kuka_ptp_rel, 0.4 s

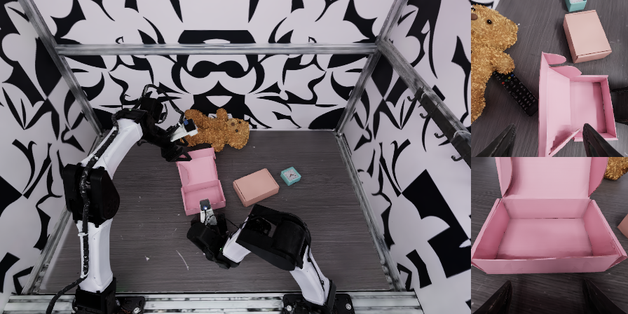R joints 64 120 48 35 44 27, 298 36 24, 87 20 -45, 23 -97 2, 73. L joints -12 126 121 -64 35 58, 469 108 184, 15 -62 -77, -97 -24 0, 70. Camera -120 -52 878, 63 -2 -78, -1 -100 1

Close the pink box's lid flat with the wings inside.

R: PTP_REL {A1 -1.01, A2 0.54, A3 3.25, A4 6.42, A5 -1.25, A6 -5.77}
R: GRIP(73.9)
L: PTP_REL {A1 -0.53, A2 0.66, A3 -5.57, A4 6.26, A5 -0.15, A6 -0.66}
L: GRIP(70.1)
